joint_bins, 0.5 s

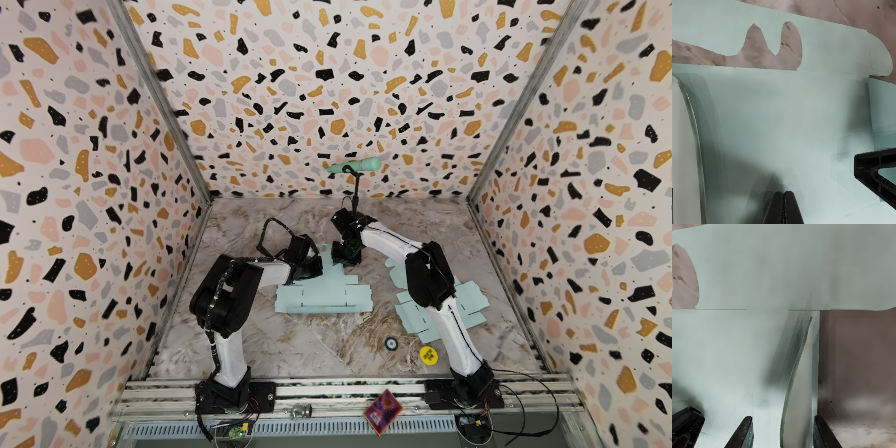R joints 36 139 117 -55 -11 41, 406 22 22, 8 27 -96, -5 -96 -28, 34. L joints -24 109 55 1 12 -31, 389 99 16, 47 -42 -78, -6 -89 45, 0. Camera -129 63 868, 65 -3 -76, -2 -100 2

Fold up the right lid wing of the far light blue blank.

136 140 147 107 158 130 82 128 127 127 129 127 128 0
